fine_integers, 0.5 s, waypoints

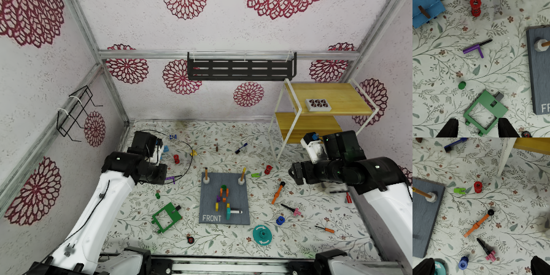R 266 -245 264, 52 11 -85, 21 -98 0, 92. L 267 261 217, 39 -7 -92, -14 -99 1, 36. Camera -74 76 833, 65 2 -76, 2 -100 -1
26646,-24485,26419,-29450,-3199,-8523,9220,26691,26082,21688,30307,-2157,6262,3562

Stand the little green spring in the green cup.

26646,-24485,26419,-29450,-3218,-8550,9220,27737,29346,11045,31320,-84,1771,3472
